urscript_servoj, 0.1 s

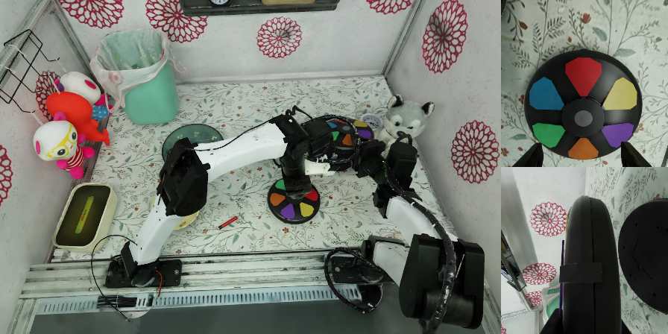R joints -11 56 15 20 -27 83, 317 -289 153, 92 28 -28, -28 -6 -96, 33. L joints -62 129 117 -69 5 21, 214 -120 101, 1 -18 -98, -99 -11 1, 63. Camera -198 -1 832, 55 1 -84, -1 -100 -2
servoj([-0.1881, 0.9794, 0.2692, 0.3525, -0.4638, 1.4534]) # right
rq_move(162) # right
servoj([-1.0763, 2.2488, 2.0482, -1.2128, 0.0855, 0.3665]) # left
rq_move(78) # left

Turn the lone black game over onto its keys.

rq_move(255) # right
servoj([-1.0781, 2.2709, 2.0530, -1.2318, 0.0741, 0.3579]) # left
rq_move(76) # left
